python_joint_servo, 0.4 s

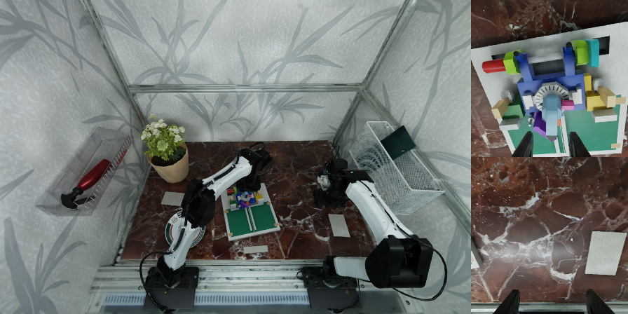R joints 0 76 64 -70 0 0, 243 -306 153, 13 -1 -99, 0 -100 1, 59. L joints -44 130 122 -81 -5 -47, 329 8 118, 6 4 -100, 5 -100 -4, 32. Camera -125 54 902, 64 0 -77, 0 -100 -1
right.servo_j([0.006, 1.327, 1.114, -1.220, 0.008, -0.002])
right.gripper.move(0.059)
left.servo_j([-0.761, 2.273, 2.137, -1.407, -0.095, -0.814])
left.gripper.move(0.032)

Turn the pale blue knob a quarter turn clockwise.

right.servo_j([0.006, 1.331, 1.114, -1.213, -0.001, -0.005])
right.gripper.move(0.060)
left.servo_j([-0.754, 2.255, 2.032, -1.298, -0.098, -0.809])
left.gripper.move(0.031)
